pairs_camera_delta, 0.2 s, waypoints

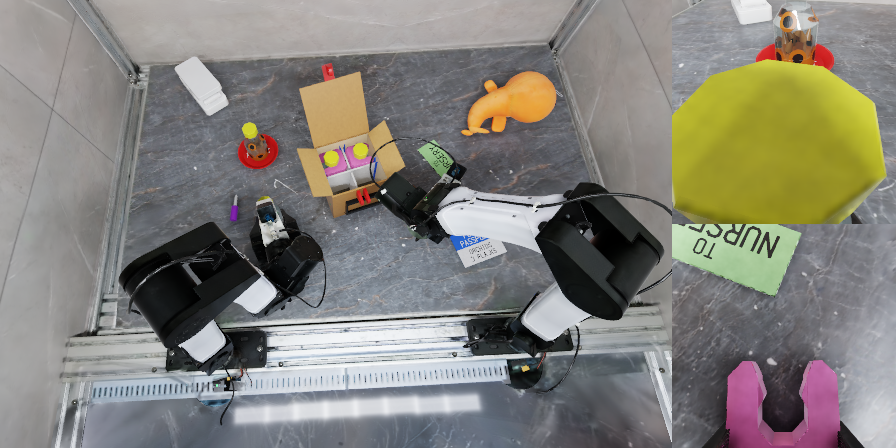R 221 -32 835, 35 -16 92, 82 53 -22, 53. L -145 -12 826, -30 -70 64, 95 -30 11, 50. Camera 804, -2 -34 -94

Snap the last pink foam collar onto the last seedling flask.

R: position x=-23 y=+9 z=-45 rotation rx=+0.3 ry=-5.7 rz=-11.9 grip=-41 | L: position x=-11 y=-13 z=-38 rotation rx=+0.0 ry=+0.0 rz=+1.5 grip=-42
